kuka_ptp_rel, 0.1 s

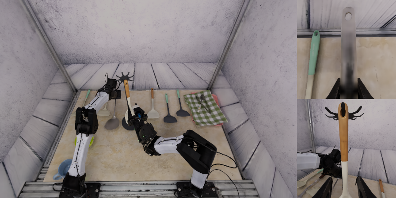R joints 55 100 47 69 32 -8, 340 29 282, 90 35 26, 36 -93 -1, 35. L joints -12 149 132 -34 -6 -9, 644 196 56, 65 -1 -76, -1 -100 1, 22. Camera -148 -54 891, 67 0 -74, -1 -100 0

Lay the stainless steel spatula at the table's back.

R: PTP_REL {A1 -0.03, A2 -0.05, A3 0.01, A4 -0.07, A5 -0.02, A6 0.02}
R: GRIP(35.4)
L: PTP_REL {A1 0.00, A2 0.05, A3 0.09, A4 -0.02, A5 0.00, A6 0.00}
L: GRIP(0.0)
